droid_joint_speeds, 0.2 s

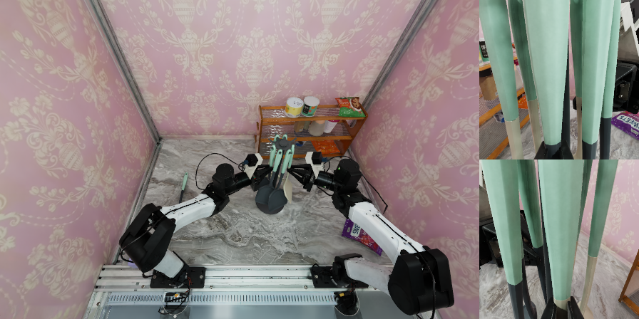R joints 9 66 40 20 -55 -7, 308 -119 280, 44 89 -7, 90 -44 1, 11. L joints -38 87 48 42 27 0, 313 -40 280, 42 -91 5, -91 -42 -3, 11. Camera -125 67 877, 63 0 -78, 0 -100 -1

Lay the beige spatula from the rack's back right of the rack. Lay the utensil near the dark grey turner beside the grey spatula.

[0.00, 0.00, 0.00, 0.00, 0.00, 0.00, 1.00, 0.00, 0.00, 0.00, 0.00, 0.00, 0.00, 1.00]
